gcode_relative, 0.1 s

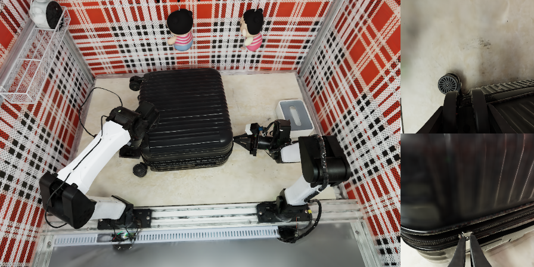R 280 -144 106, 28 94 -17, 96 -28 0, 8. L 212 265 187, 17 35 -92, 99 -3 17, 46. Camera -166 17 930, 50 -1 -86, -4 -100 -1

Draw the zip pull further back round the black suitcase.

T1 G91 G1 X2.0 Y0.8 Z-0.3 A0.7 B0.3 C-0.3 S0.0
T2 G91 G1 X0.0 Y0.0 Z0.0 A0.0 B0.0 C0.0 S0.8
